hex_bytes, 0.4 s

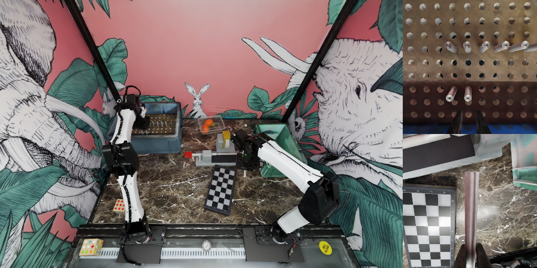R 215 718 380, 9 99 12, 97 -6 -22, 11. L -331 710 637, -1 93 37, 100 1 2, 17. Camera 879, 0 77 64, 100 0 0

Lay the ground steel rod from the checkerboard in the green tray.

BA5B7C7D6720838712FFF800800800800800800CFC
